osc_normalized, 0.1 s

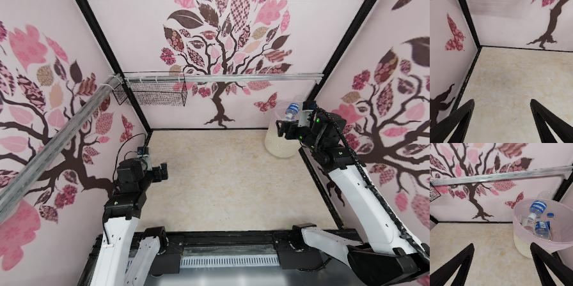R 388 -264 394, 95 10 -30, 8 -99 -9, 88. L 269 325 260, 84 7 -54, 8 -100 0, 89. Camera -55 59 799, 64 -1 -77, -2 -100 0

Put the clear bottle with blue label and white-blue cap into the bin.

[0.104, -0.112, 0.006, 0.127, 0.033, -0.079, -1.00, 0.000, 0.000, 0.000, 0.000, 0.000, 0.000, -1.00]
